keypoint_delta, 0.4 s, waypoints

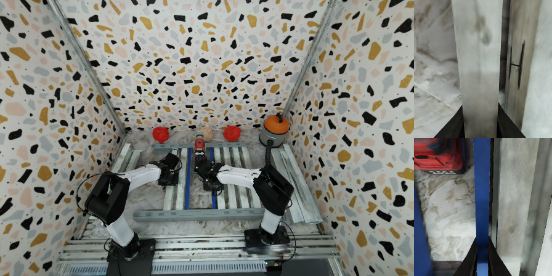R 26 839 398, 0 97 26, 100 0 2, 16. L -208 859 436, 0 97 26, 100 0 2, 34. Camera 891, -1 74 67, 100 1 0

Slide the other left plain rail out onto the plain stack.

R517509490531503492498501491 L486491497432501501500496500
